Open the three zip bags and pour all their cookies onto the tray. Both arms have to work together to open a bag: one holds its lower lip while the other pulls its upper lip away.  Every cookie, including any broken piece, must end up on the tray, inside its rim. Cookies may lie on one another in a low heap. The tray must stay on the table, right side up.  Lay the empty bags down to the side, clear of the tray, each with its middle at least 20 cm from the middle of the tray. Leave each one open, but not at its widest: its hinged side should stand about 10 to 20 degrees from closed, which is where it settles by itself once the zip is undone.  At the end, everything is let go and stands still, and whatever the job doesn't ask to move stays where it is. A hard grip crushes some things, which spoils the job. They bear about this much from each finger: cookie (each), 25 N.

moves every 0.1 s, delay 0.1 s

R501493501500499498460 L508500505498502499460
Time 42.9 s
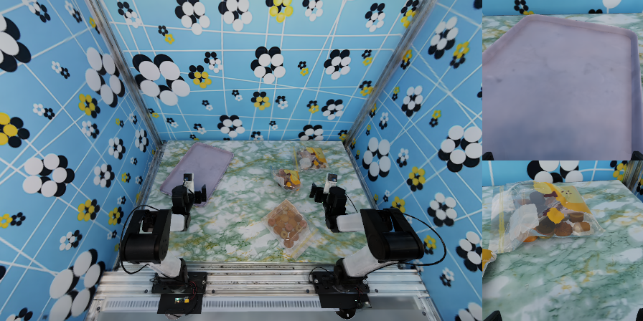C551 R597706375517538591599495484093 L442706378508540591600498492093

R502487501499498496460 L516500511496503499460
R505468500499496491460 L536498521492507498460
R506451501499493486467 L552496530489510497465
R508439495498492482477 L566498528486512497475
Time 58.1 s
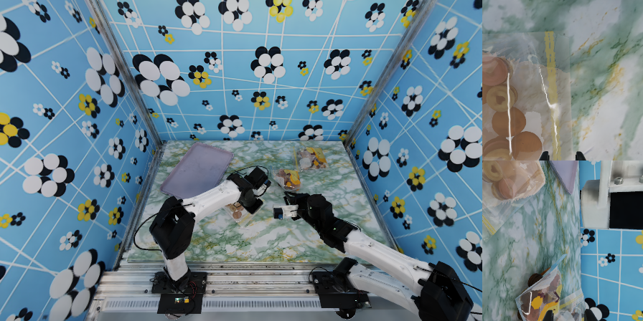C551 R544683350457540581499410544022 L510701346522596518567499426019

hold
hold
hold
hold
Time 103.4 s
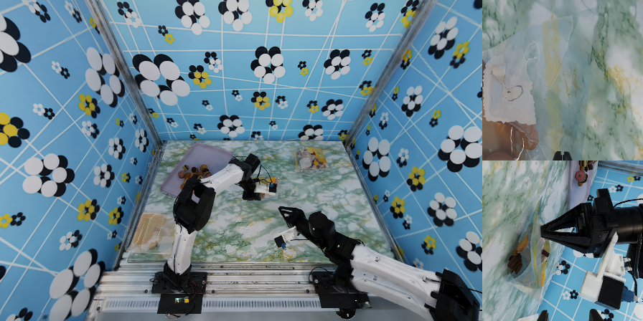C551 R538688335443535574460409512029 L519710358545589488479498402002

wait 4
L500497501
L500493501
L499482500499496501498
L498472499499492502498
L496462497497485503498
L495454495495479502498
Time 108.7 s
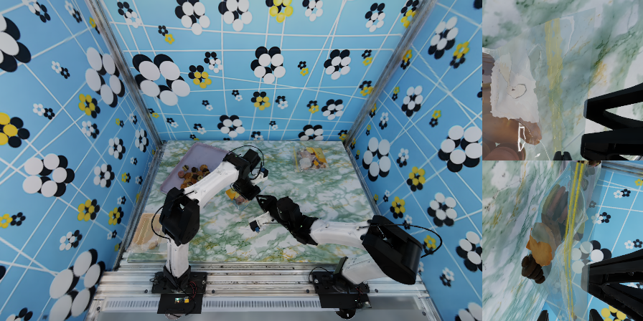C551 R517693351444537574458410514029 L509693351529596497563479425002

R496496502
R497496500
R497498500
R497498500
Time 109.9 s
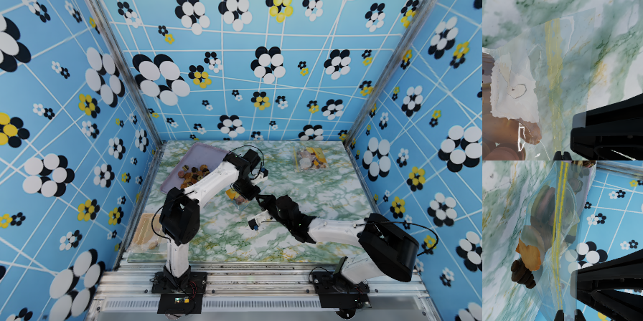C551 R515692353443535574460409512008 L509693351529596497563479425002

hold
hold
hold
hold
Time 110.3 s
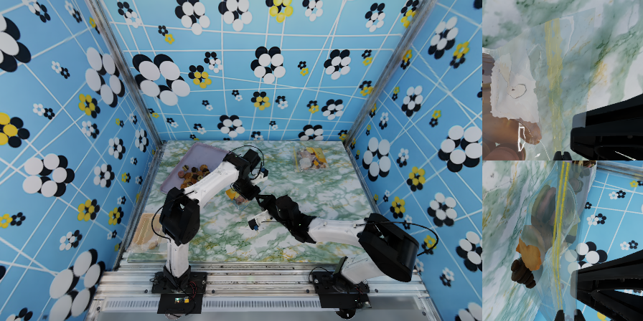C551 R515692353443535574459409512007 L509693351529596497563479425002

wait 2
R501502499500501501500 L500499500499499499498
R501502498501501501500 L500498501498499499498
R501504497503501502500 L500495502495498497498
R502506497505502503500 L500493503493498496498
R502508495507502504500 L499492505490497494498
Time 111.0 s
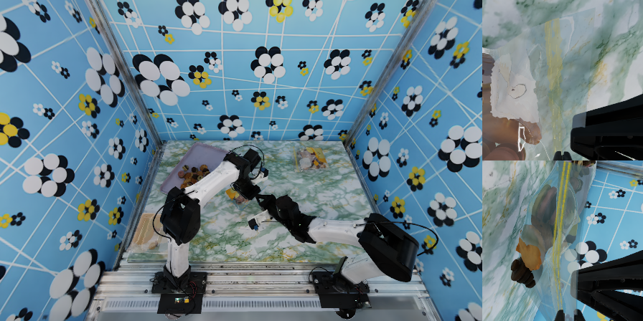C551 R515692353443534575460409511007 L509693351528596496563479425002

R502509493508502504500 L499491505489496493498
R501506493509502505507 L499491504488497493498
R499501493510501506500 L499492501487498494498
R498498494510500506500 L499494499488499494498
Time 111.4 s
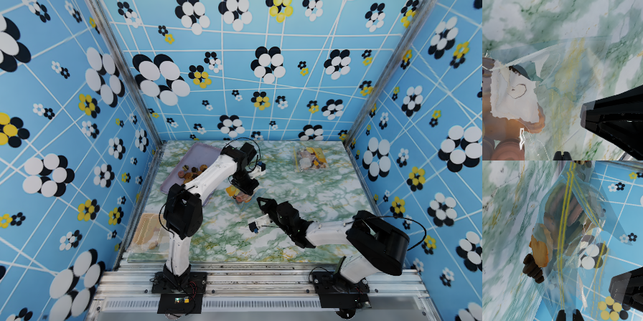C551 R517697352446530578462408508006 L509690355534593490565469430002

R497496494509500505500 L499496498489499494498
R497493494508499505500 L499497496491500496498
R497492494507499504500 L500498495493500497498
R498493495506498503500 L501499494495500497498
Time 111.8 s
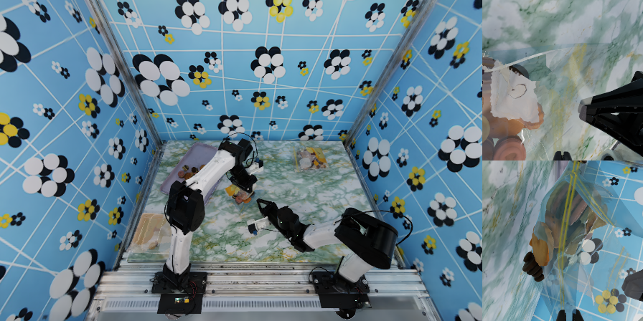C551 R517698352446524581465406505005 L508689357538591484565462434002

R497493495505498502500 L501500494495500498498
R497493495504497501500 L501501494495500498498
R497494495504497501500 L501501494496500498498
R497494496504498501500 L502501495496501498498
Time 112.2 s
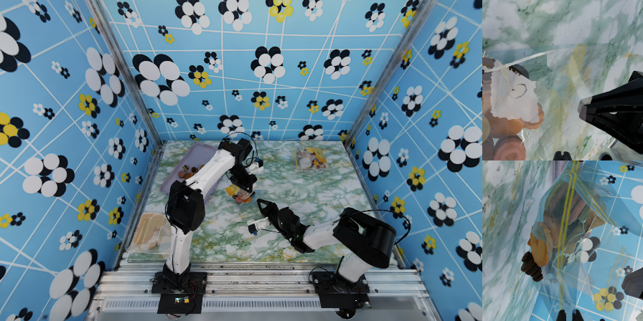C551 R517698351446523581466406504005 L508688357539591483565461435002

R496494497503498501500 L501501496497501499498
R496495498502498501500 L501502497
R497496499 L502501498
R497496499 L502501499
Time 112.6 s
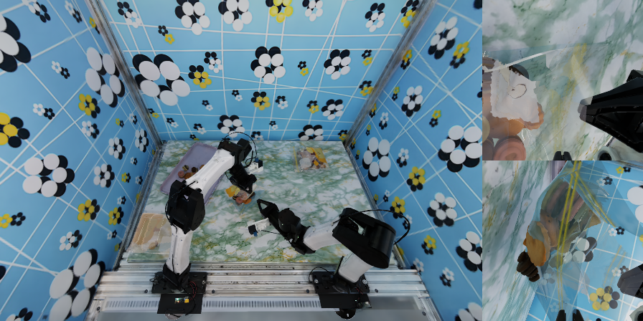C551 R517697351446521581466406501006 L508688356540590481564458436002

R497497499
R498498499
R498498499
R498498499
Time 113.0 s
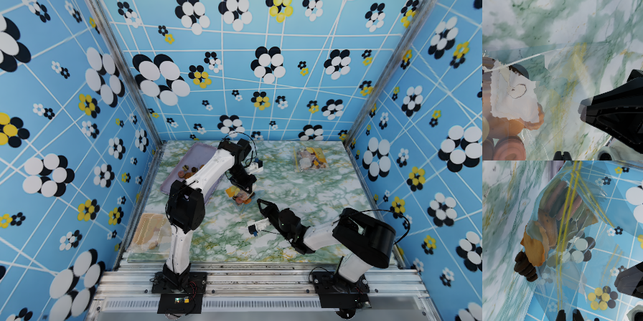C551 R517697351446520581466406500006 L508689356540590480564458436002

R498499499
hold
hold
hold
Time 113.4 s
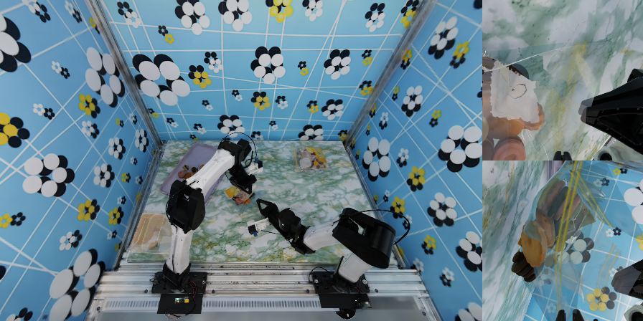C551 R516696351445520581466406500006 L508689355539590480564457436002

hold
R499500500500500500523
R499500500500500500523
R502503501499501499513
R507507505498503498500 L498499501
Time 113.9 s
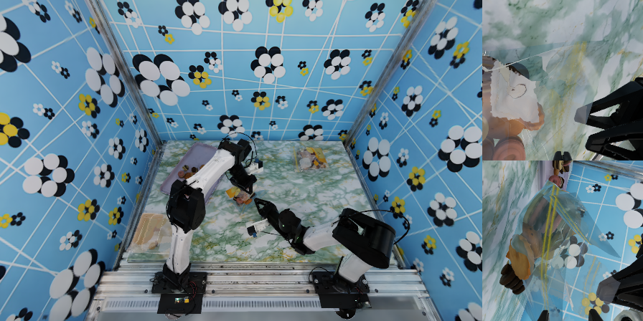C551 R514695349442517579469405497028 L509689355541589479563456436002

R507507505498504497500 L498499501
R506507504498503497500 L498499501
R506507503498503498500 L498499501
R506506502498503498500 L498499501
R510503494499502498500 L493498501501499501498
R515500487 L489497502502498502498
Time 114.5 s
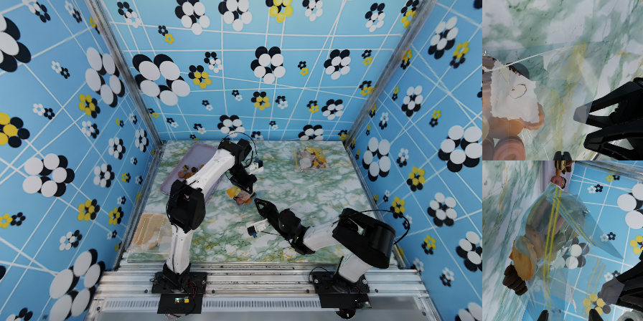C551 R515695349442518579468405498028 L509689356541589480563456436002

R520497483497504501495 L475493504503496502498
R521494484494505502495 L462488506505495503498
R514495503487509507500 L446481508507493504498
R510500522480513509500 L438475509510492504498
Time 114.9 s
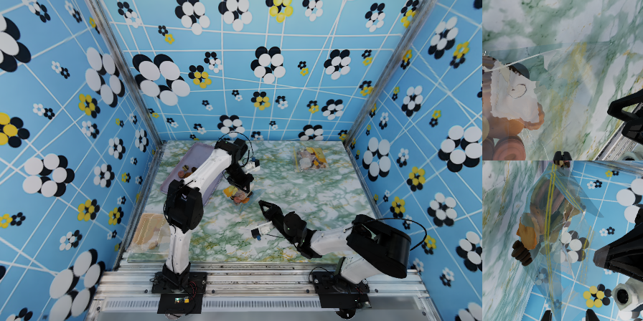C551 R519692346443518580470405500024 L504688358541589482566457438002

R506505541474516512500 L435474506510493505498
R506505552472519515500 L435476503509494506498
R509510552470520516500 L437481504508494506498
R511517548468519517500 L439485505507495507498
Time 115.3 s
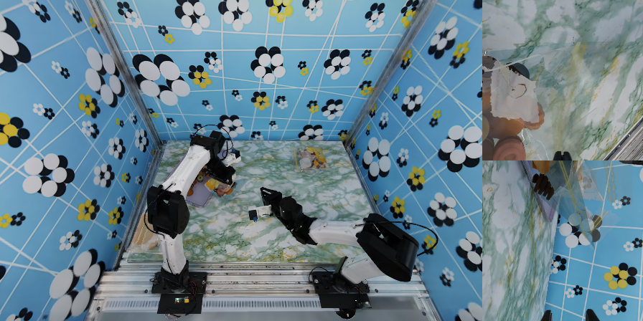C551 R521687360454525585487403522024 L485680363541591496574465442002

R516520545468519518500 L442490511506495507498
R518519543469520519500 L444493517507495506498
R522520541470521520500 L447494524508496506498
R524520538471522520500 L449497530508496506498
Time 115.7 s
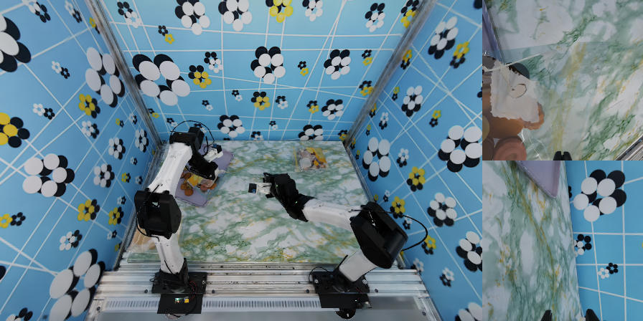C551 R525687376466538586509410543024 L469678367537593503579470447002

R528521536472523521500 L451501534507496506498
R530521534473524521500 L451506535505496506498
R533522530474525522500 L451508534505496506498
R534522527475525522500 L451506533506496506498
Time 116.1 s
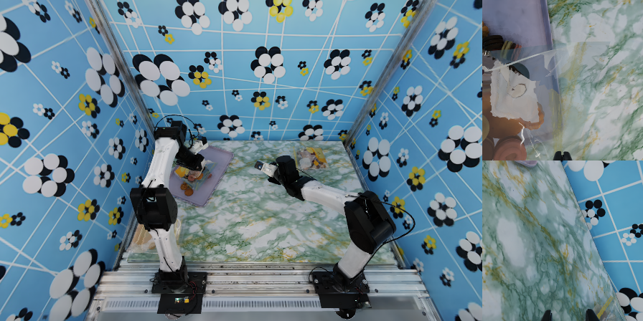C551 R535688393478553582543429557024 L452676380534593515585477452002

R537523524475526522500 L457506532507499508498
R538523522476527522500 L463507532508501510498
R539524519477528522500 L477511532509508514498
R540525515478528522500 L486515532510512517498
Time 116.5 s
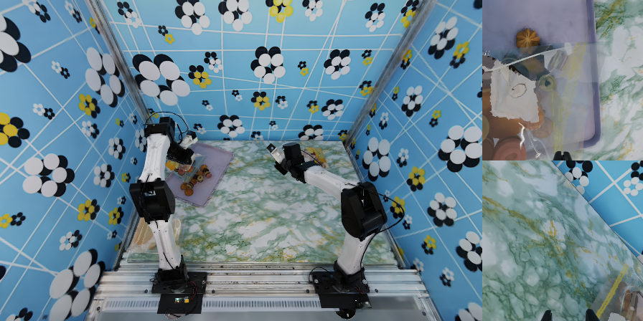C551 R547691405488564576571452552024 L440678390528594522587485453002

R542525512479529522500 L492516533511516520498
R543525510480529521500 L495515535512518522498
R543524507481529521500 L498514538514520523498
R541525505481529521500 L496513540515520524498
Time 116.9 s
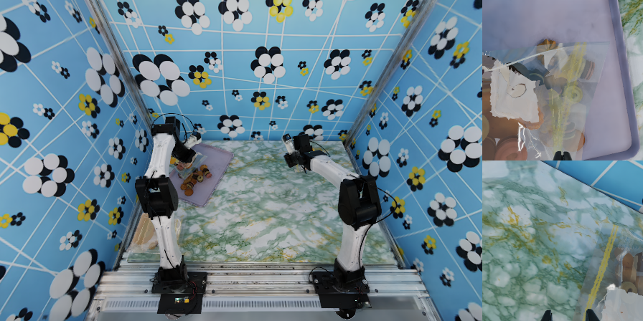C551 R562695412495574567591476533024 L439684397517595525580501440002

R533528504484525518500 L495514541517519524498
R525531504486521515500 L494517541517518524498
R512531502489513510500 L496521540517518523498
R503528502492507506500 L498518542519518522498
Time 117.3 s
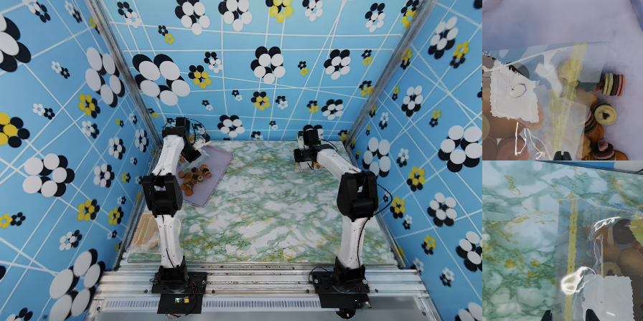C551 R575700417499581559599494510024 L441690406506594534564522427002

R498518500495503504500 L499516544522518521498
R497510499496501502500 L499512545523517521498
R497505499498501502500 L499507543525516520498
R498505499 L499499543527515518498
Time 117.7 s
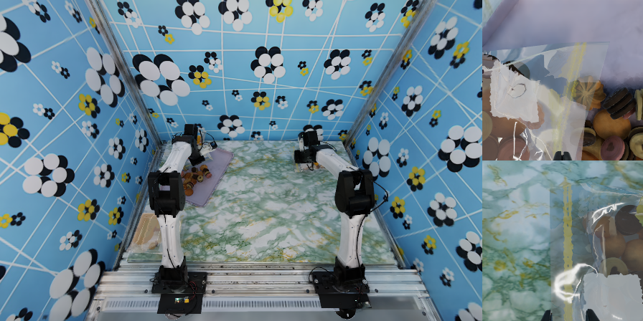C551 R575705418499583556600498506024 L443700414499590544544540420002

R498507497 L498495536528513516498
R498507497 L497489531529511513498
R498507497 L496481527530510511498
R499507498 L497474524530509510498
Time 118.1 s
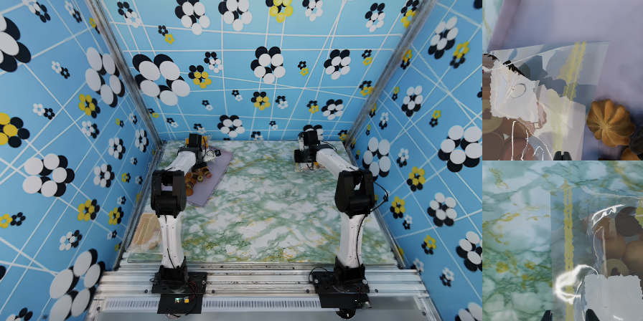C551 R575704418498583556600499505024 L444709419496583555528554421002

R499506498 L498470523531508509498
R499504498 L500470522531508508498
L500469520531507507498
L500468518531506507498
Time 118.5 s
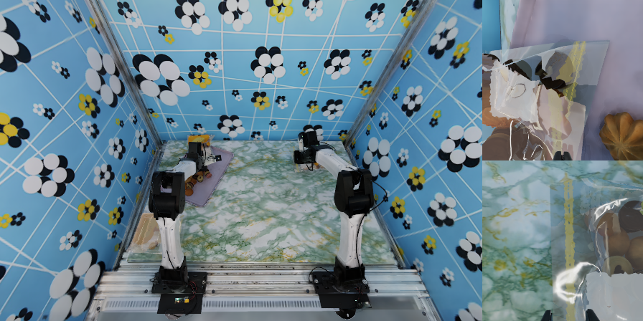C551 R575706417498584555600499505024 L444711421497571570517569430002

L501465517531505506498
L501462516532504506498
L501460515532503505498
L501459516533503505498
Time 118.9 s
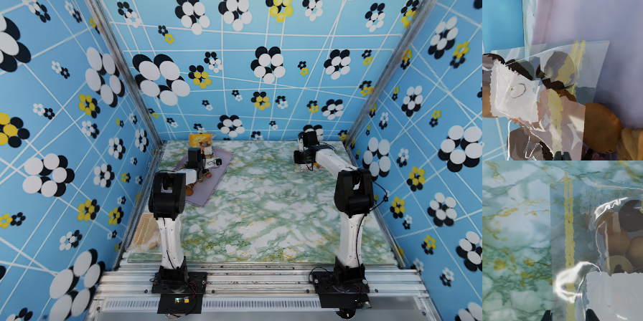C551 R575706417498584555600499505024 L444711423499555584508583445002

L501458516533503504498
L501461515532502503498
L502468511529502503498
L502471508527501503498
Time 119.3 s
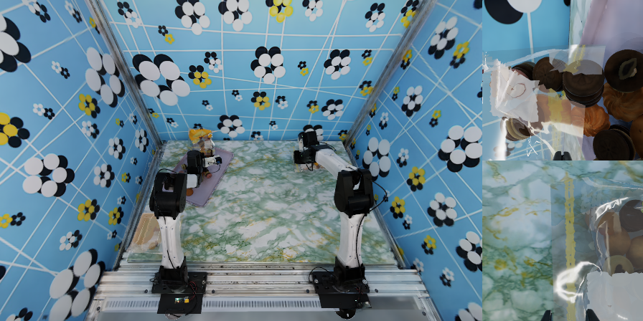C551 R575706417498584555600499505024 L445704428501533595503595467002

L501474505523501502498
L500479502519501501498
L500487499513500501498
L499495497509500501498
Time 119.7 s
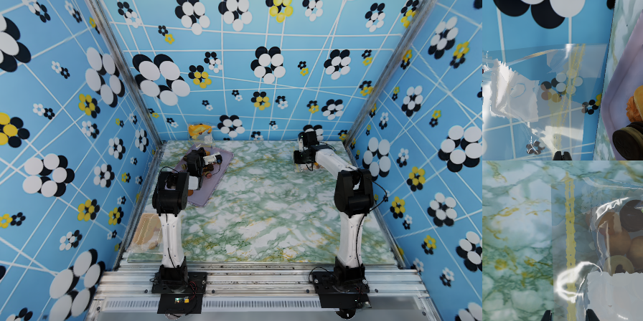C551 R575706417498584555600499505024 L446697431502514599501599486002

L498500496505499501498
L498503496503499500498
L498505496
L497506496
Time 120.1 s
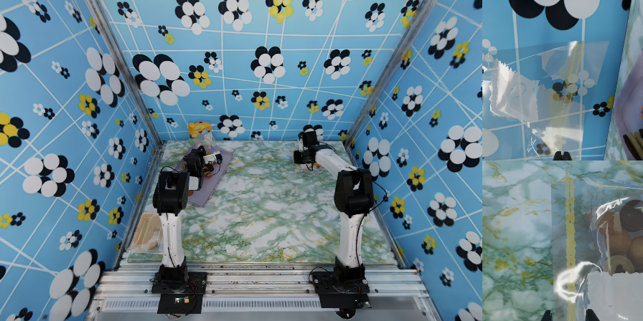C551 R575706417498584555600499505024 L446695431502509600500600491002

L498506496
L498504498
hold
L498498500
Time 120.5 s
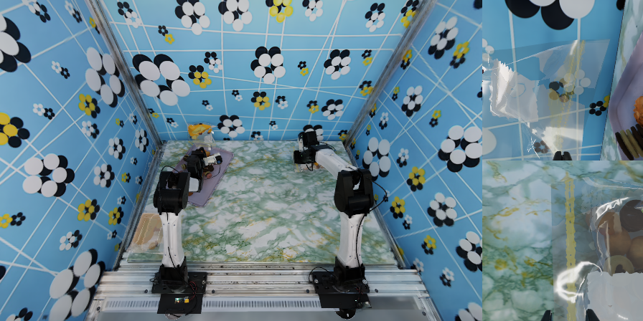C551 R575706417498584555600499505024 L446696430502508600500600492002

hold
hold
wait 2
L501499493500501500498
L502498486500502500498
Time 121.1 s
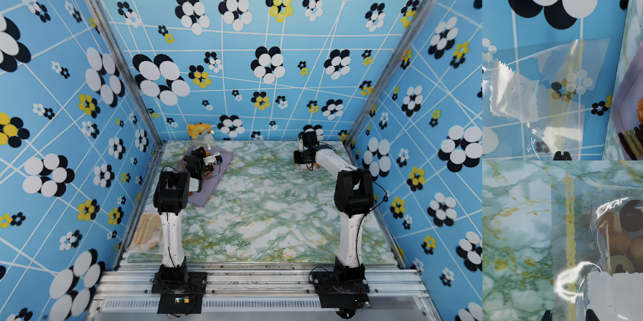C551 R575706417498584555600499505024 L446696430502507600500600492002

R500500500 L506494473500505500498
R500501501 L508481465502508500498
L510467469506509500498
R499507505 L512457469509510500498
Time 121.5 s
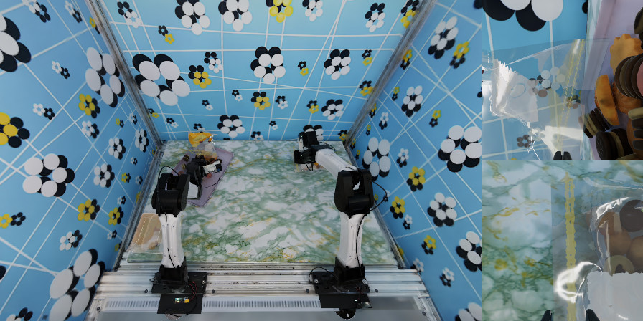C551 R575706417498584555600499505024 L446703420505516599500599484002

R498513510 L513459467509511500498
R498516512 L512468465506511500498
R497521516501499500500 L512471465506511500498
R497520517 L510472468506510500498
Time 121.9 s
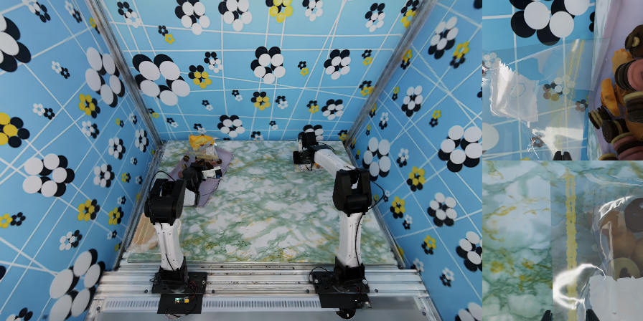C551 R575710418498585553600499505024 L450697409513513598500599487002

R497516519503499500500 L508474471506509500498
R497511519504499500500 L507475476506508500498
R497506516504499500500 L505477485506506500498
R497504513504499500500 L504480487505506500498
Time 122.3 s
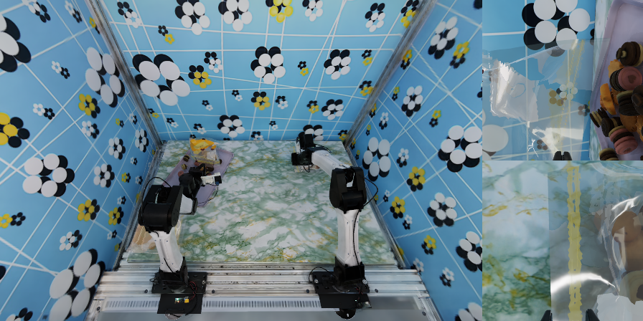C551 R574715421498585553600499505024 L452694400520511597500599488002

R498504512503499500500 L503482488504505500498
R498504512503499500500 L503482488504505501498
R498505511 L503482489504504501498
R498507509 L503482490504504501498
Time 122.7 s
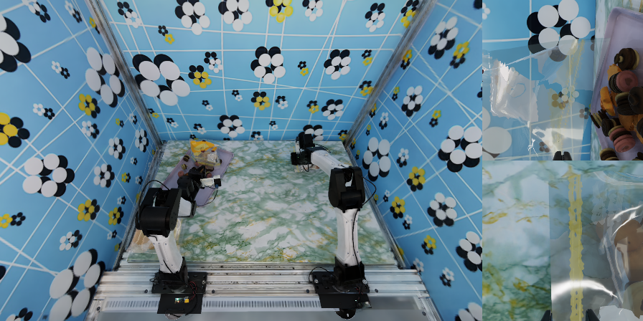C551 R574716423498584554600499505024 L453693396524511597500599489002

R499508509 L502485489504504500498
R499508508 L502485491504503500498
R499508508 L502486493504503500498
R499509506 L502484495504503500498
